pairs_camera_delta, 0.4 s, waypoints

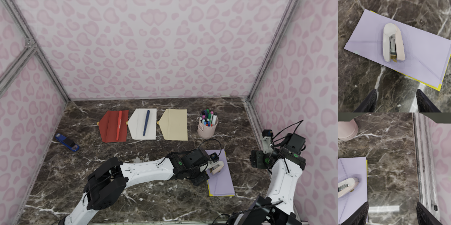R 383 193 821, 2 15 99, 100 3 -3, 71. L 149 271 877, 52 33 79, 43 70 -57, 58. Camera 917, 0 -63 -78

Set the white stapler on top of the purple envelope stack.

R: position x=+0 y=-1 z=+1 rotation rx=-0.1 ry=+0.0 rz=-0.4 grip=+1 | L: position x=-2 y=-14 z=-16 rotation rx=+1.1 ry=+1.1 rz=-1.1 grip=+1
